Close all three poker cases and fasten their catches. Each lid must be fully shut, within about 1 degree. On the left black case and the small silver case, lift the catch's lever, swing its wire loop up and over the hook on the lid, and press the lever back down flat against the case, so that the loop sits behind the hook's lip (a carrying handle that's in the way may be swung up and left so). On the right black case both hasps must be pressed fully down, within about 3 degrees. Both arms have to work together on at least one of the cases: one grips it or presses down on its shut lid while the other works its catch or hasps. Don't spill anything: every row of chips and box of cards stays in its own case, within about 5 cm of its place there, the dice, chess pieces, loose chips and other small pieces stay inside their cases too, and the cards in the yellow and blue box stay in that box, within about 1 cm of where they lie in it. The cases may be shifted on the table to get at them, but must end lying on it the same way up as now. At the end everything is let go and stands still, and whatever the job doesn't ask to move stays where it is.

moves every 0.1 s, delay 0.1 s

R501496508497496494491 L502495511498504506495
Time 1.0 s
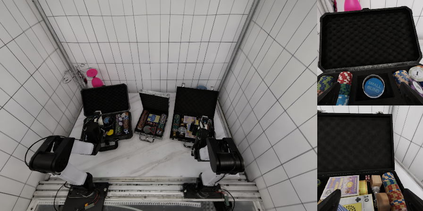C549 R566692378529521593596495471093 L404690386486524596599507512093

R501491517493493488491 L505491521495508513495
R502485525491490482495 L508485531494512518487
R500478529491488480500 L508484535492514521490
R500481528490487478490 L508491533490515522494
R499487526488486478490 L508497531488516523500
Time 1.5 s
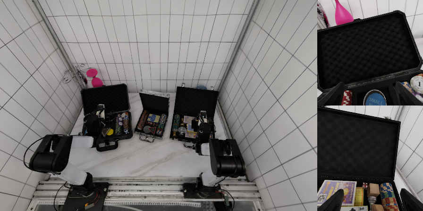C549 R567689385525524594596479480083 L406684395491525596598522503078

R499488526487486477495 L509498530487516524490
R499487526487486477500 L509497530487517524490
R499486526487486477491 L509495530488517524495
R500488525486486478491 L508496530488517524500
R500491525486486478494 L507497529488516524490
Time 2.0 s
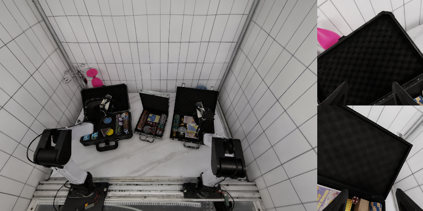C549 R567682396518531593588452499070 L409678409500534594587547483069

R501494525485486478500 L507497528487516523490
R501496524485486477491 L507496528488516523494
R501494523485487477491 L507496527488516523500
R501493523485487478495 L507497527487516523490
R501492523486487478500 L507498526487516523490
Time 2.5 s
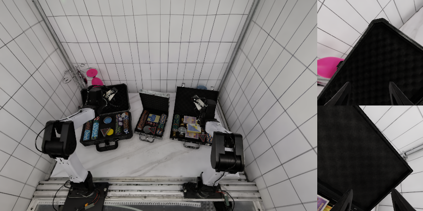C549 R568677406513541590570432520058 L412673423505544589566566464057

R502492523486486478491 L509498526487517523495
R502494523485486478491 L510499524487517523500
R503494522485487478495 L510500523486517523490
R503494521485487478500 L510501522486517522490
R502498512488490484500 L510506511488513516494
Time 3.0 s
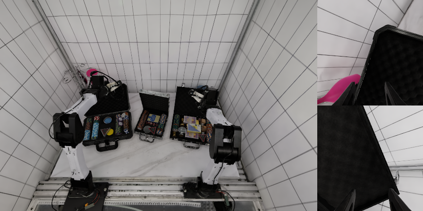C549 R569671417512550586546421540050 L413666437505554584539576448043

R501499510489491485490 L509509507488512515500
R501501509490493487490 L508510505488511514500
R502498512491493487495 L508504511490510513500
R503497510493495489500 L507506506491508511500
R502497508493495490500 L505511498492506508500
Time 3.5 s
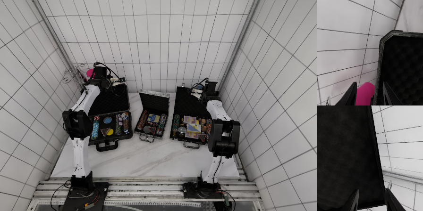C549 R570669422512557581527419553040 L415663445506561579518577439040

R502497508494496491500 L503514493492504505500
R501496509495496492500 L502511494494502503500
R501497508495496492500 L502507497497501502500
R500497508495496492500 L502505499
R500496508495496492500 L503505499
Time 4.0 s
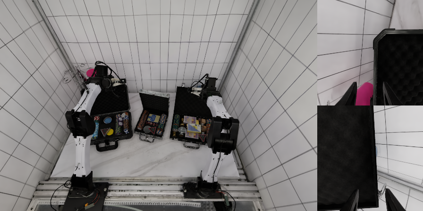C549 R571668425513560579516420558040 L415665444505565575512575435040

R499498506496497494500 L503505499
R498499503497498496500 L502505499
R498501501498499498500 L501505500
R498500502 L500503500
R498499503 L500502500
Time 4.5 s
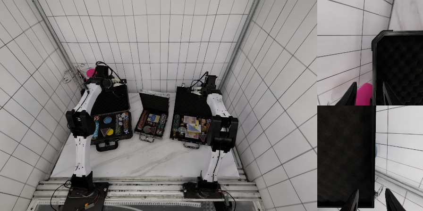C549 R572667426514562577511422561040 L416666444505566575511574434040

R498499503 L500502500
R498499503
R499499502
hold
hold
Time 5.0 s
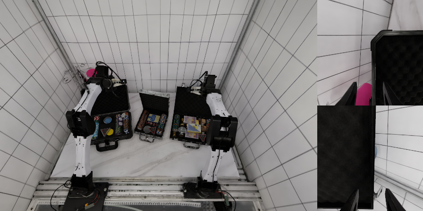C549 R571667427514563577510422562040 L416666444505566575511574434040

hold
hold
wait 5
R502506508 L498507507
R503511514 L497514512
R503512514 L497513513
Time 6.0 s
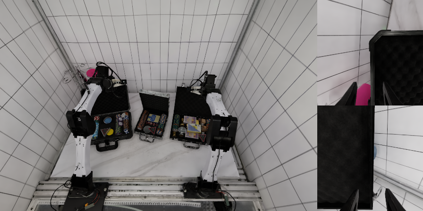C549 R571668428514563577510422562040 L416668444505567574511573433040

R503512514 L496508514501500499500
R504507513 L496497514504501499500
R504502514 L496492513505501499500
R504501512503501499500 L496494508503501499500
R504501511 L496495509503501499500
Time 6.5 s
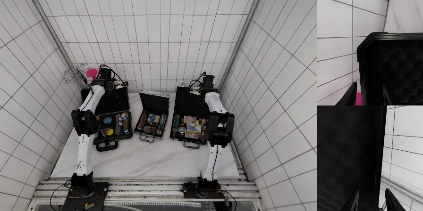C549 R572674433514565575510424564040 L416676448505569573511572431040

R504500511 L495496509503501499500
R504500511 L495497507
R504501511 L494498506
R504501510 L494497506
R504499507 L493494504
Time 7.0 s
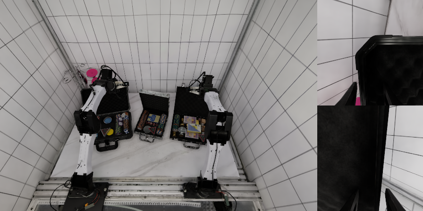C549 R572676436514564575510424564040 L417678451505568573511573432040

R503497505 L493492503
R503496504 L493491501
R503495504 L494490501
R503495504 L494491501
R503495504 L494491501
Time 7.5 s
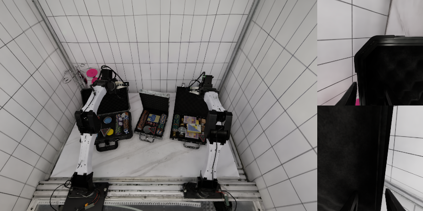C549 R572677436514564575510424564040 L417679452505568574511573432040

R503496503 L494493501
R502497502 L496497500
hold
L502499499
L502499500
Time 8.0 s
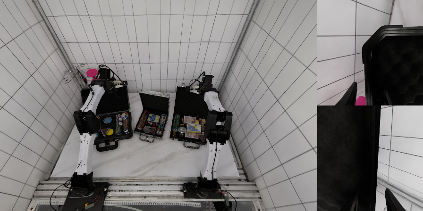C549 R572675437514562577510422562040 L415677452506567574511574433040

L502499500
L502499500
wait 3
R500501500499500500480 L501499500500500500481
R500501500499500500480 L500499500500500500481
R500501500499500500489 L500499500500500500490
R500502498 L500502500
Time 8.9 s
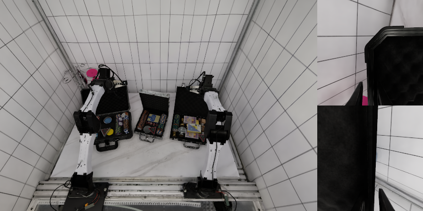C549 R573675438514562577510422561021 L415676452506566575511574434021

R500502498 L500504500
R500502498 L500503500
R500502498499500500479 L500502500500500500485
R500501499499500500479 L500500500500500500485
R500501499500500500494 L500499500500500500493
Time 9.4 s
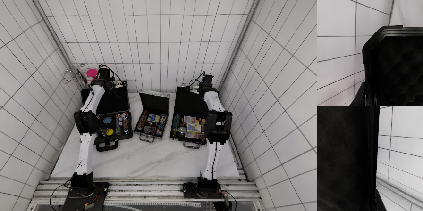C549 R573675438514562577510422561005 L415677452506567574511573433011

R500502498
R500502498
R500502498
R498496490505499499498 L502491493506500502500
R497489482511500498498 L503481485511500503500
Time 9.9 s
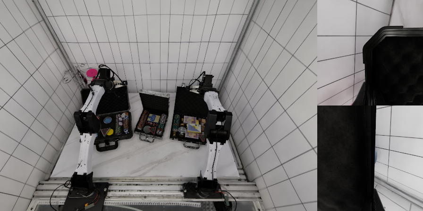C549 R573675438515561578510421561003 L415677452506567574512573433009

R495482472516500497498 L504470475517500504491
R495481468519500497498 L505466470519500505491
R495483467519500496498 L506469467520500506504
R494484467519500496498 L506472464520499506500
R496489473514500497498 L504479471517499505500
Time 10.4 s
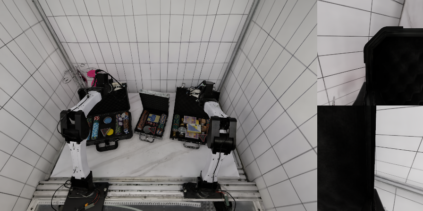C549 R571668428517540590506409540003 L417666442505548587509587451008

R496491472514500497498 L505481468517499505500
R495491470515500497498 L506481464518499505500
R496492473514500497498 L506483467516498505500
R495493471515500497498 L506485464516498505500
R495494468516500497498 L507487461518498505500
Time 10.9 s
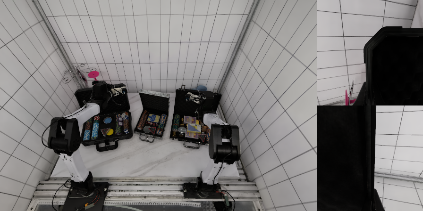C549 R569664418518520596502402520003 L419659430503527596505596473008

R496495471514500497498 L507489465516499504500
R495497469515500497498 L507491462518498505500
R495498465517500497498 L508492460520499505500
R495498471514500497498 L506494466516499504500
R495500470514500497498 L507496465515499504500
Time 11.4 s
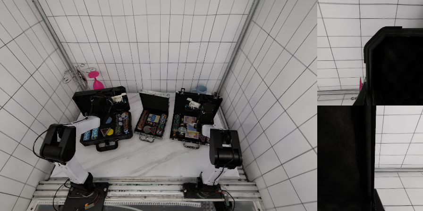C549 R567662408518498598498400498003 L421656417502502600500600498007

R495501470513500497498 L507499464513499503500
R496502468514500497498 L507500461513499503500
R498501477511501498498 L505500471508499503500
R499501486506501499498 L505501475506499502500
R500501492503501499498 L504502477504499501500
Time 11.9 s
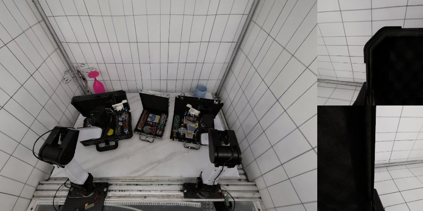C549 R566662399517482597495402483003 L423656406502485599496599515008

R500501494 L505503476504499501500
R500501495 L504503478503499501500
R500501495 L504503480503499501500
R500500496 L504503482
R501500497 L504503483502500500500
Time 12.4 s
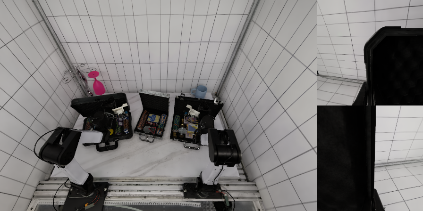C549 R566662398517480597495402481003 L424657401502480598494598521009

R501500498 L504503483
L504503483502500500500
L503502486501500500490
L503501489
L502501491500499500504
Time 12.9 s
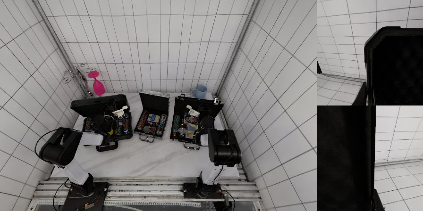C549 R566662397517480596495402481003 L425657398502477597494597523009

L502501491
L502501491
L502501491500499500490
L502500491
L502501492500500500504
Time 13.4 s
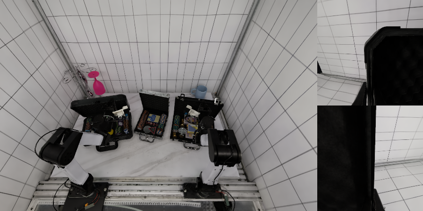C549 R566662397517480596495402481003 L425657398502477597494597523009

R501508501494500501518 L502509493494500500514
R501516502489500502518 L502517495489500500512
R501523504484500503534 L501524497484499499526
R499524506483499504521 L499527499481499499518
R498521505483499504518 L498523499477499496524
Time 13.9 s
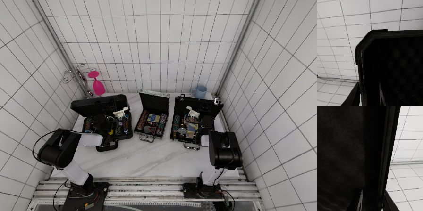C549 R566666396519490598494401491035 L426660398503485599492598516033

R497516505483498505508 L496517498474498495515
R497516505482498506511 L495514496471498494518
R497516505481498506507 L495510495471498493511
R497512504479498507514 L495508494471498492513
R496508503476498509511 L496506493472498491508
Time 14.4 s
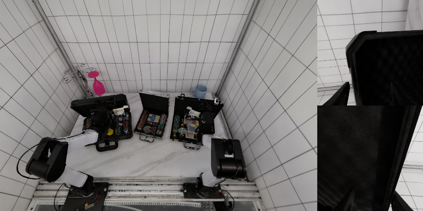C549 R567668396520507598495400508056 L426662399502512599494599488064

R496504502475498510518 L495506493473498491511
R496500502476499510513 L494506492474497491507
R495500502477499510507 L492508492474497491500
R494501502477498510500 L493510493474497492500
R495501501477499511508 L493515493472497492500
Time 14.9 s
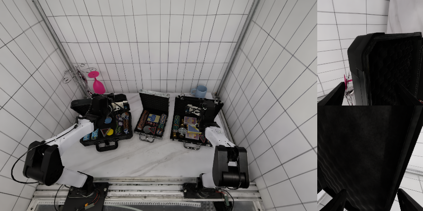C549 R567668396521536591500407537076 L426660400504539592501592461076

R494503502476499511508 L494519493471497492500
R493507502475499512505 L495520488472497492500
R493512501474499512500 L496518484474496492500
R493513498474499512500 L498515480481496492484
R493512496475499512500 L500511480488496493484
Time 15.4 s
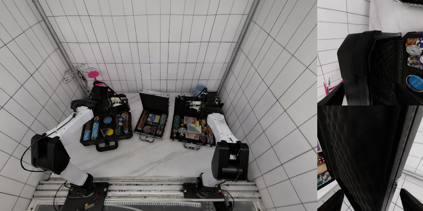C549 R567667397519561576504422562084 L426663400506564577507577436073

R493507496483500511489 L501513472495496494490
R492503496490500510489 L503517465498496496500
R490505488496501509481 L504513459506497497500
R489506483499500509487 L507504462515497497500
R488509474502500508484 L506497468524496497500
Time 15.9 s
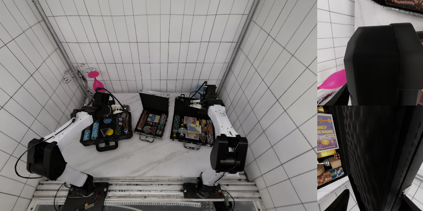C549 R567670395518575564508434575065 L427673388507570571508570429060

R487508469505500507490 L505489476530496496500
R486504472509500507495 L503491482528496496506
R486500479512500506500 L502495486524496496506
R487496488513500506500 L501494492520496496500
R487495492517500505500 L501496492517496496500
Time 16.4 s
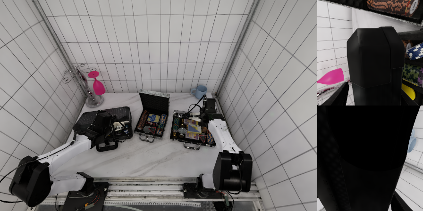C549 R565680377517577561509437577053 L430684373509559580505580441066

R488497492520501504500 L501497491516496495500
R488505490521500504507 L500500490514496495500
R489507491521500504507 L500501491512496495500
R491496504519501505505 L499492498512496494500
R491494507519501505500 L499489500511495494500
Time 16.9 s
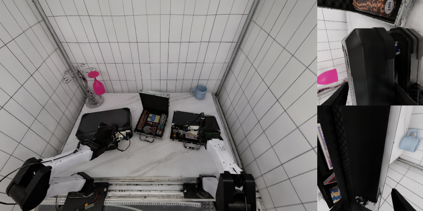C549 R562691364517572568507431572059 L431695366509556583502583444066

R491493509519501505500 L499490500511495494500
R490501504517500505500 L499493496509495494500
R490505501514499505500 L499496493508495495500
R491502504512500506500 L498494491507494495500
R491498506512500506500 L497492489507493495500
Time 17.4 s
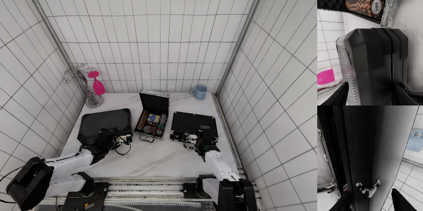C549 R561702358518568571506427569060 L431700362509555583501583445066

R491493507512500506500 L499488490507495495500
R492492506510500506500 L500489491506496495500
R492492506508500506500 L498491494504497496500
R492492504506500506500 L496495496503496496500
R492493502505500506500 L494498497502496497500
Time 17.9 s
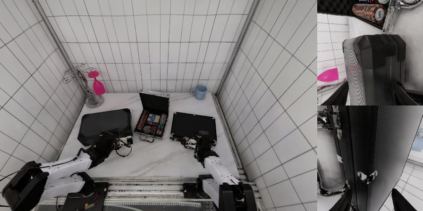C549 R561705355518566573505425566060 L433697359510550586504586449066

R492494500504501506500 L494499497502496497500
R493496498503501506500 L494499497502496497500
R493499497501501506500 L495498498502496497500
R494499499501501506500 L496497499502497497500
R492495502503500506500 L498496500502498498500
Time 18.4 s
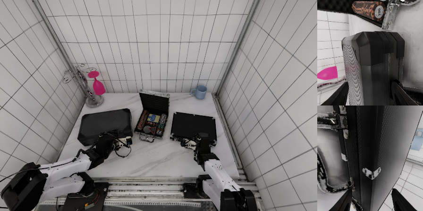C549 R560705353519565574506424565060 L432697359509550586505586450066

R490491503505499507500 L499497500
R490490504506499507500 L500498501
R491491505505499507500
R492494505503499506500
R492495505502499506500
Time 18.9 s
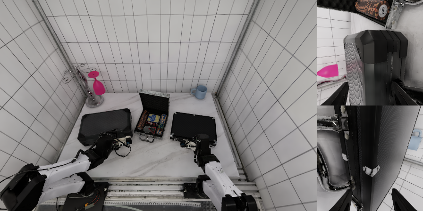C549 R560704352518563576506423563060 L432696359508548587508587451066

R492495505502499506500
R492495505502499506500
R493495505503499506500
R494494505502499504500
R496494505502499503500
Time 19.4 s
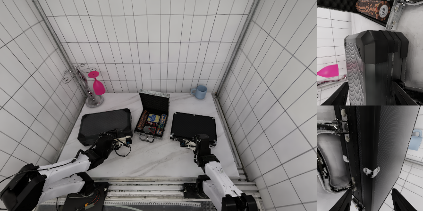C549 R559704352517563575508423563060 L432696359509548587508587451066

R497494505
R499493505
R500493505
R500495503
R501497502
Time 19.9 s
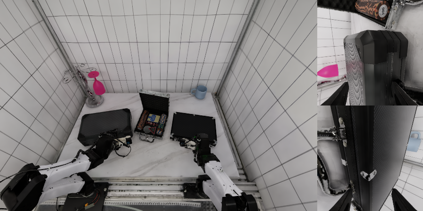C549 R558704353515563576510423562060 L432696359508548587508587451066

R501499501
hold
hold
R499497495500506505510 L497498495498494495500
R496495489500512511510 L494496490497488489500
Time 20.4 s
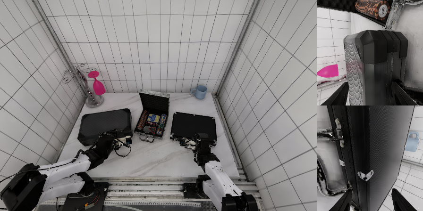C549 R558703353514562577510422562062 L432696359508549587508587451066

R494492484499517516506 L490493486495483485512
R496494479497521518500 L487490485495479482512
R499500477495523519509 L485491486494477481507
R501505476493524518509 L483496485493477482500
R504508478493522516505 L481500484492476482500
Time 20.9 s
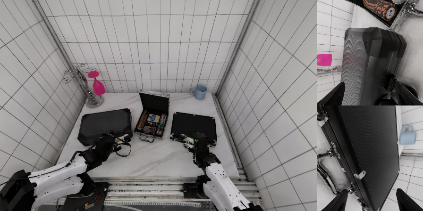C549 R553697350514562577535424555075 L431693354504551586532581450078

R505507482494520513500 L481500484493475482500
R506506485495517511500 L482500485493475482508
R504505487496515510500 L482500486494475482508
R503503488496517512508 L481501487494475482500
R501503488497519514508 L481502487494476482500
